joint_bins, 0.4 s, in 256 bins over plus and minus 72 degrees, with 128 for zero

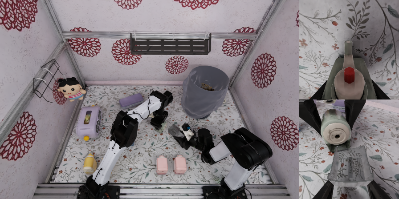R joints 22 101 16 58 -22 -10, 305 -112 36, 62 66 -42, 73 -69 0, 55. L joints -38 140 126 -76 6 -100, 363 -1 53, -4 -8 -100, 88 -48 0, 57. Camera -131 59 879, 65 0 -76, 0 -100 0

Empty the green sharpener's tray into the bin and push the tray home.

130 136 129 133 129 129 144 128 128 128 128 128 128 131
